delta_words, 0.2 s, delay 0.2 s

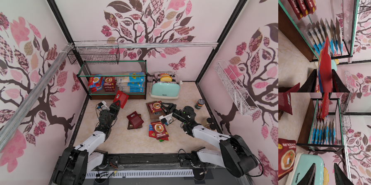R 159 676 438, -76 8 65, -7 -100 4, 37. L -161 689 470, 28 12 95, 29 -96 4, 28. Camera 883, -1 77 64, 100 1 0

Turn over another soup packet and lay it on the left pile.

R down 3 near 2 tipaway 0 open 1 L left 8 up 7 away 7 tipaway 13 cw 4 tipleft 41 close 3
